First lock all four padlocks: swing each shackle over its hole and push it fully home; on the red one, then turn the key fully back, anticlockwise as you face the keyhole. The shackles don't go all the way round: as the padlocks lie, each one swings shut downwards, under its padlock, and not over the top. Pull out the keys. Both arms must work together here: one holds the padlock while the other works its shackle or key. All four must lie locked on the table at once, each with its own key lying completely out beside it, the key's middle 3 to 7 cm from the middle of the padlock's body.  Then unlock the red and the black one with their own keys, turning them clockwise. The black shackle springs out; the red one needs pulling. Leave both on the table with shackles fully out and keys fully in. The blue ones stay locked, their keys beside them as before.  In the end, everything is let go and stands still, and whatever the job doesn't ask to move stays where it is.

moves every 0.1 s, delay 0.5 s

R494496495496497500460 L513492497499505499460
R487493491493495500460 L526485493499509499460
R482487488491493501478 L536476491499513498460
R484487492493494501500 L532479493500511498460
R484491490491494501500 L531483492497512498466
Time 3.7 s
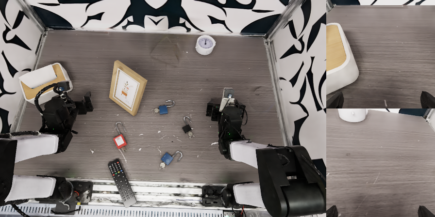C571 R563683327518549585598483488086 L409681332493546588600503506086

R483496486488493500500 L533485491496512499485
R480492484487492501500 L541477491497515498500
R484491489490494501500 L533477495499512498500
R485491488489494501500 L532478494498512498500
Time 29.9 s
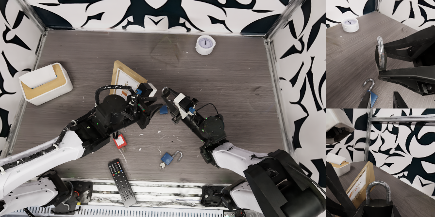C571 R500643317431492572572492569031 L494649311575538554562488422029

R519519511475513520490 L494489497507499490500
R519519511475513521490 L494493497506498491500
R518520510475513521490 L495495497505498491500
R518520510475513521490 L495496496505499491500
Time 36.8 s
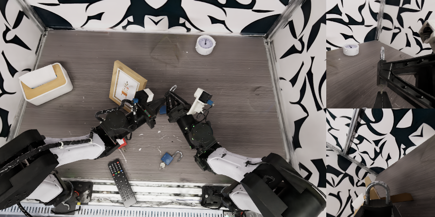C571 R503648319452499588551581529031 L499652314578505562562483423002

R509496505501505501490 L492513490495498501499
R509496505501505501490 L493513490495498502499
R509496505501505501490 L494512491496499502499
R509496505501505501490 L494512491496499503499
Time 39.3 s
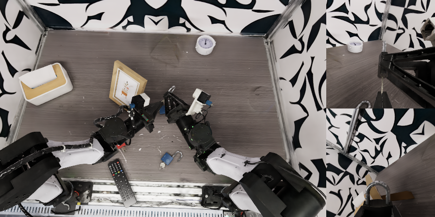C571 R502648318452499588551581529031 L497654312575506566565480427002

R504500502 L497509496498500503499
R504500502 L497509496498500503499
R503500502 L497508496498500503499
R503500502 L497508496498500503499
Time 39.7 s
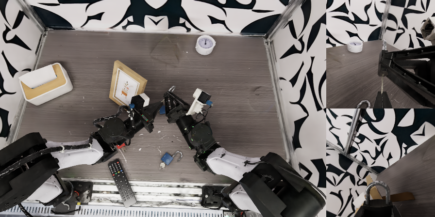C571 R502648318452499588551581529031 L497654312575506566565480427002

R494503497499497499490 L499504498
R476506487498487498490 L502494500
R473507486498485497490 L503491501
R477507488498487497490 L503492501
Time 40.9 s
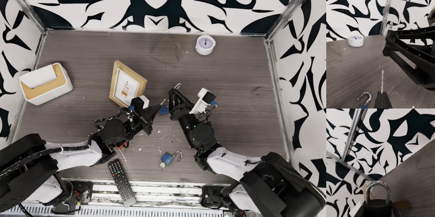C571 R505647320458498591552581526031 L496656311575510566566480428002

R502496500
R502496500
R502496500
R501498501
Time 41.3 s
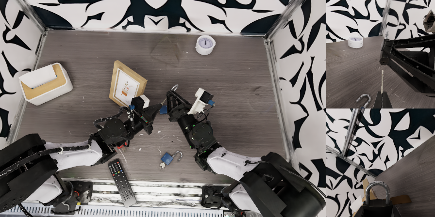C571 R504648320455500589552581526031 L496656311575509566566480428002

hold
hold
hold
hold
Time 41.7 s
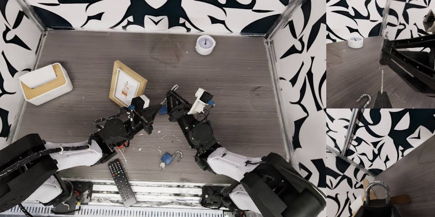C571 R504648320455499589552581527031 L496656311575509566566480428002

hold
R502500499498500500490 L497505495501500501499
R503502499496501500490 L493510490501501503499
R506505496491501499490 L495515486503504508499
R508509494485501498490 L497519484504506513499
R511515492478502497490 L504516484507509516499
R513522491473503495490 L508517483508511520499
R514530490469505493490 L510519482508513522499
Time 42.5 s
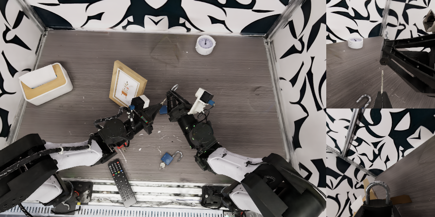C571 R505647319455499589552581527031 L496656310575508565566481427002

R515536489466506492490 L511518483509514523499
R518540487465507491490 L513516484509515523499
R520540486465508491490 L513516484510516522499
R521538484466509491490 L513517483509517522499
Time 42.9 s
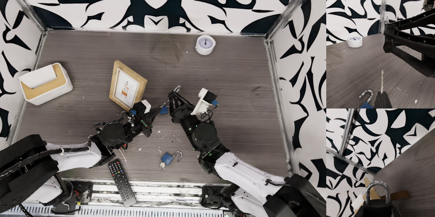C571 R507645316456512589552584515031 L496660307577514562563497422002

R522535483466510491490 L512518483509517522499
R524532482468512491490 L513518482509518521499
R525530481468513490490 L512517482509519520499
R525531481469514490490 L512517482509519519499
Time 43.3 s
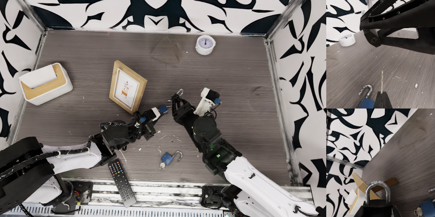C571 R509649314460535585556583493031 L500662304581522555553515417002

R526533481469515488490 L511518481509519519499
R528533479469516487490 L511520480508520518499
R529531478470516487490 L511522480508520518499
R530528478471517486490 L510524481507520518499
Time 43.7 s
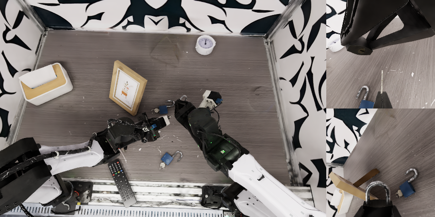C571 R513654310469558575558574467031 L504665301583531546536533413002

R531527477472518485490 L510527480507521518499
R531527475472518484490 L508532480505520517499
R532526474472518483490 L506535480504519516499
R534524473473519482490 L504539482502515513499
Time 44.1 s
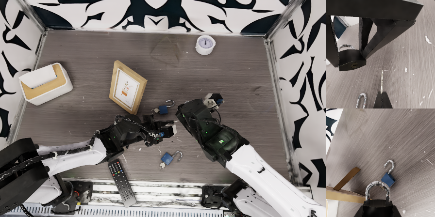C571 R517659307481577560559558444031 L508666298585537536515549414002

R534522473474519481490 L502542485500512511499
R534521472475519481490 L500541488498508508499
R534518472477517481490 L500536490497506505499
R532515473480515482490 L500526492497504501499
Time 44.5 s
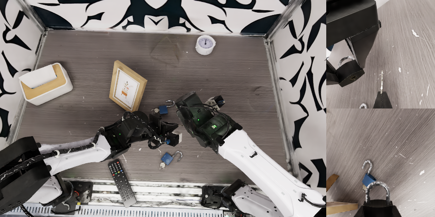C571 R521664303497592540553536423031 L512670295585545526492560420002

R528510477484511485490 L500522492497503500499
R525507480488508488490 L498520492497503500499
R522505483491506489490 L497521491496503501499
R521504484492505490490 L495522490496503502499
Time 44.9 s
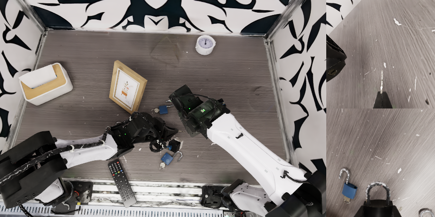C571 R524668300509597524545517413031 L512680293583552521483560422002

R520504485492504490490 L495523490495502503499
R519504485492504491490 L494524490495502503499
R517504486493503492490 L494525490495502503499
R513503488494502493490 L494522490495502503499
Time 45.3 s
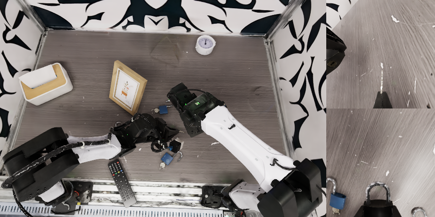C571 R526669298515597517540510409031 L514682293584549521483562423002

R510502490495501495490 L493519490495502503499
R507501493496500497490 L494516490495502503499
R503500496 L493516490495502503499
R501500498 L493517490495502503499
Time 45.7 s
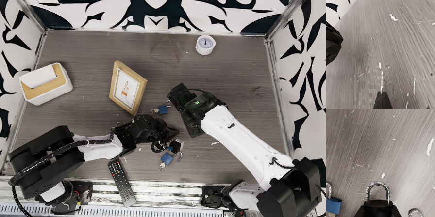C571 R529670297519597513538505408031 L514685294584549521483562423002

L493517490495502503499
L494515491495502503499
L497510494496501502499
L498504497
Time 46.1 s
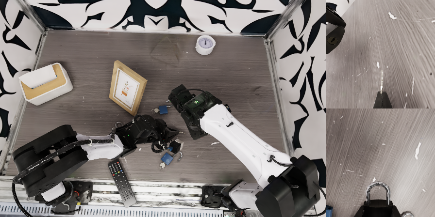C571 R531670294523597509537500407031 L514685293584549521483562423002

L498503498
L498503499
L499502499
L499502500
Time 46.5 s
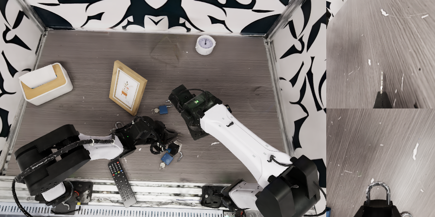C571 R531670294523597509537500407031 L513688291584551518481559422002

L499502500
hold
hold
L500500500500500500514
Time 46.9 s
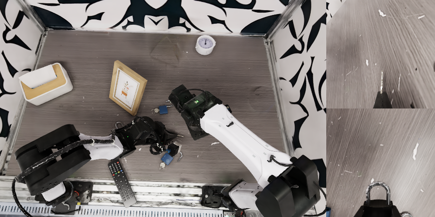C571 R531670294523597509537500407031 L513689291584552518480559422002

L500500501500500500513
L500500501500500500510
hold
hold
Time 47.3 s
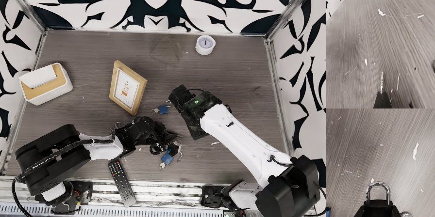C571 R531670294523597509537500407031 L512689291583552517480558421002

hold
L500495498500500500515
L499491495500500500515
L499483493501500499508
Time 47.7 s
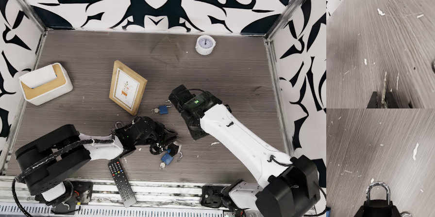C571 R531670294523597509538500407031 L512689291583552517480558421013

L498477491
L496466493500498499500
L495456498499496498500
L488454503496492498500
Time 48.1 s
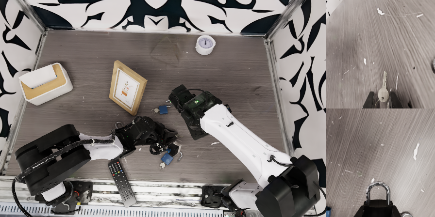C571 R531670295523597509538500407031 L512689291583552517480558421027

L482457507493489498500
L475463511490485498500
L470467515488482498500
L466471517486479498500
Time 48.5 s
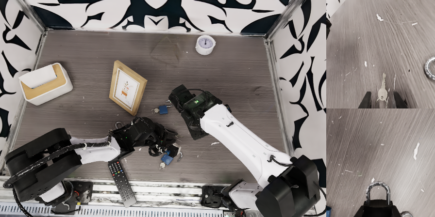C571 R531670295523597509538500407031 L511683288583553516480556420027

L465473515485478498500
L464474514485478497500
L464474514485478497500
R494513500500498500490 L467475514486479497500
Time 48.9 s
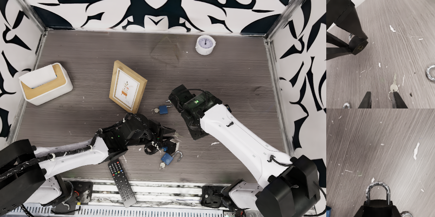C571 R531670295523597509538500407031 L507670290583551520490550414027

R488527500500496500490 L470477513486480497500
R487533500500496499490 L477478511489483497500
R486538500500496499490 L480470514489482495500
R487538503501497500490 L481462517489480493500
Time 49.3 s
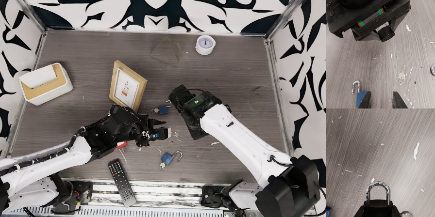C571 R531670295523597509538500407031 L498661294580552529509537407027

R491534504 L481455520488478491500
R494531504 L481452520487477490500
R496520503 L486465514491483493500
R497516502 L486469512492484494500
